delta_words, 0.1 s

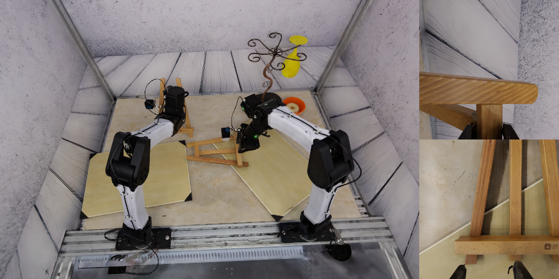R 108 762 471, -37 93 -3, -4 1 100, 41. L -187 668 707, -27 20 94, -3 -98 20, 22. Camera 891, -2 83 55, 100 2 0

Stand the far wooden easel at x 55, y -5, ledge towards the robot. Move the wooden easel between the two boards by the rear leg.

R right 0 tipaway 0 open 1 L left 2 down 20 near 11 tipnear 3 ccw 1 tipleft 2 close 22
